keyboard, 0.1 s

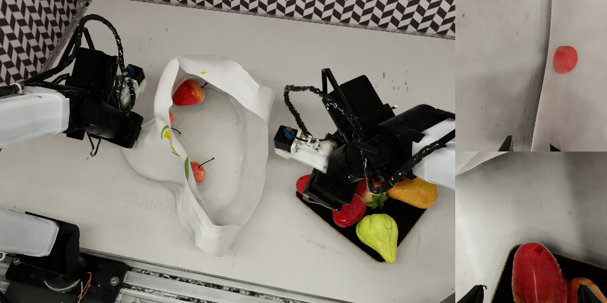R 151 606 327, -26 93 25, 43 -12 90, 69. L -203 646 466, 18 88 45, 92 2 -40, 25. Camera 690, -1 84 54, 100 1 0

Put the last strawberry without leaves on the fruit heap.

R> a13 r6 s1 e3 j1 x1 L> a5 r12 w4
